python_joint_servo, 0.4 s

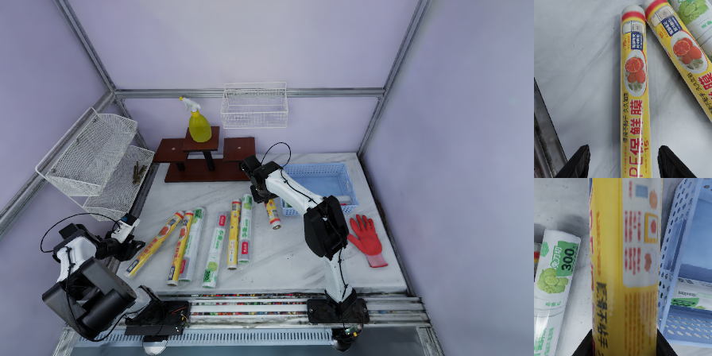R joints 36 116 104 -61 15 18, 393 -68 139, 36 -6 -93, 24 -96 15, 37. L joints 51 72 44 -50 35 75, 218 416 106, 53 -24 -81, -47 -88 -4, 56. Camera -119 -71 884, 63 0 -78, -1 -100 -1
right.servo_j([0.633, 2.033, 1.808, -1.059, 0.269, 0.316])
right.gripper.move(0.037)
left.servo_j([0.884, 1.259, 0.767, -0.875, 0.606, 1.310])
left.gripper.move(0.056)

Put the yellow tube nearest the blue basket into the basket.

right.gripper.move(0.000)
left.servo_j([0.886, 1.269, 0.747, -0.917, 0.627, 1.325])
left.gripper.move(0.054)
